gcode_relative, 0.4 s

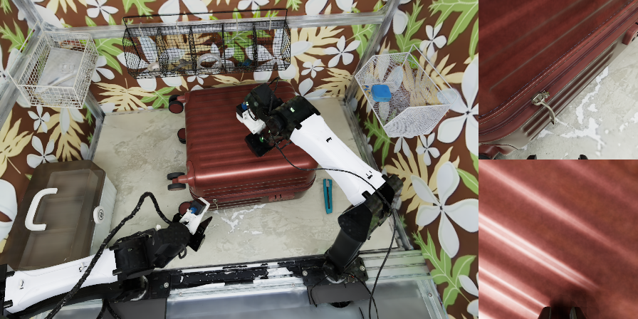R 325 -90 260, 34 20 -92, 56 -83 3, 11. L 158 80 152, 67 -54 -51, -66 -75 -8, 24. Camera -112 -14 888, 53 -3 -85, -7 -100 -2

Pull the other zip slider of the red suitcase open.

T1 G91 G1 X0.0 Y0.0 Z0.0 A0.0 B0.0 C0.0 S10.5
T2 G91 G1 X19.2 Y-9.4 Z-18.6 A-3.7 B-4.6 C-0.6 S23.8
